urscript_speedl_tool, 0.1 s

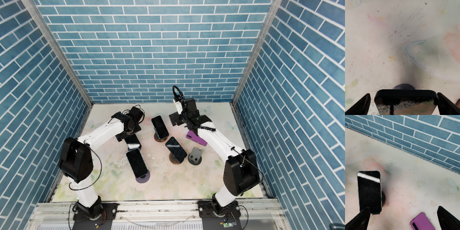R 31 655 562, -33 60 73, 88 -8 46, 93. L -279 763 508, -33 86 38, 79 4 61, 92. Camera 884, 0 76 65, 100 1 0

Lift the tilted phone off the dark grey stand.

speedl(in_tool([0.000, 0.000, 0.000, 0.00, 0.00, 0.00]), a=5) # right
rq_move(0) # right
speedl(in_tool([0.004, 0.002, 0.002, -0.01, 0.02, -0.04]), a=5) # left
rq_move(21) # left
